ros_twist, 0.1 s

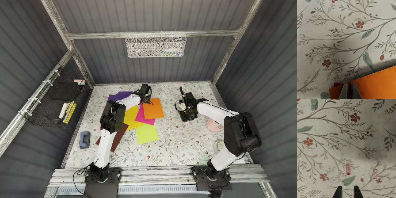R 325 -215 62, 18 5 -98, 25 -97 -1, 17. L 541 67 32, 59 -9 -80, -19 -98 -3, 6. Camera -79 23 821, 62 2 -79, -1 -100 -3

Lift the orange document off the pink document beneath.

right_twist: {linear: {x: 0.000, y: 0.000, z: 0.000}, angular: {x: 0.00, y: 0.00, z: 0.00}}
right_gripper: {position: 0.017}
left_twist: {linear: {x: 0.003, y: 0.007, z: -0.001}, angular: {x: 0.00, y: 0.00, z: 0.00}}
left_gripper: {position: 0.001}
